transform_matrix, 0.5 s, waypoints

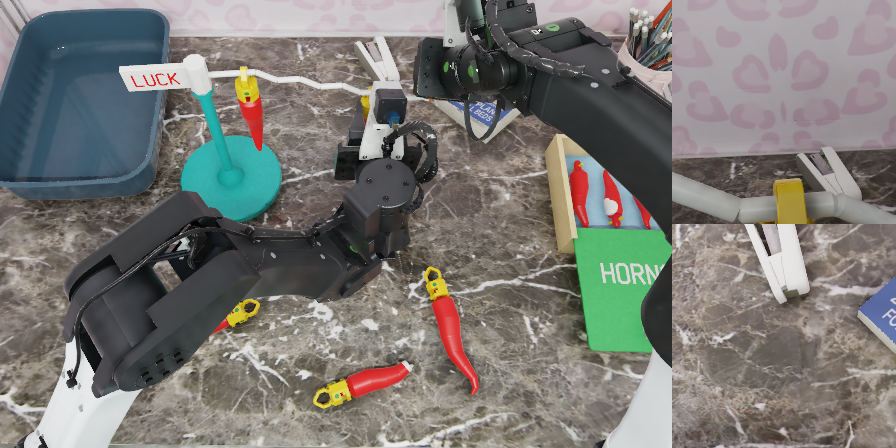R 499 -118 176, 61 23 -75, 8 -97 -23, 27. L 451 -37 165, 100 7 1, 7 -99 -8, 27. Camera -2 3 716, 46 1 -89, 1 -100 0
right matrix: 0.784 0.084 0.615 0.499 -0.077 -0.970 0.231 -0.118 0.615 -0.229 -0.754 0.176; gripper: 0.027
left matrix: -0.006 0.074 0.997 0.451 -0.084 -0.994 0.073 -0.037 0.996 -0.083 0.012 0.165; gripper: 0.027

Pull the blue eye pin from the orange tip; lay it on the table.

right matrix: 0.769 0.100 0.631 0.531 -0.071 -0.968 0.240 -0.116 0.635 -0.229 -0.738 0.178; gripper: 0.000
left matrix: 0.003 0.071 0.997 0.451 -0.095 -0.993 0.071 -0.037 0.996 -0.095 0.003 0.163; gripper: 0.000
